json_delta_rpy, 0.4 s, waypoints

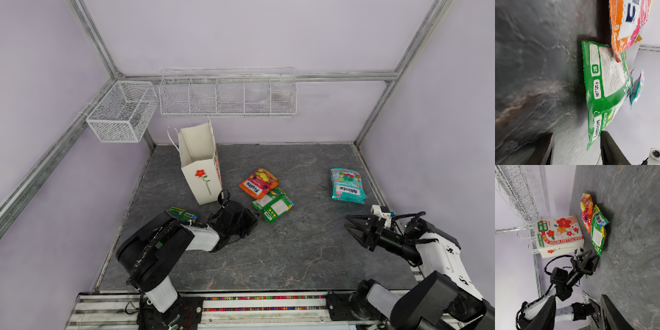R 213 -282 170, 62 74 -27, -22 -17 -96, 45. L 296 14 28, 47 -67 -58, 38 -44 81, 44. Camera -47 58 792, 64 -1 -77, -2 -100 0

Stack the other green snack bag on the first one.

{"right": {"position": {"x": 0.0, "y": 0.0, "z": -0.1}, "rotation": {"roll": 0.1, "pitch": -0.1, "yaw": 0.0}, "grip": 0.47}, "left": {"position": {"x": 11.3, "y": -2.1, "z": 5.9}, "rotation": {"roll": 0.3, "pitch": -2.8, "yaw": 3.0}, "grip": 0.46}}
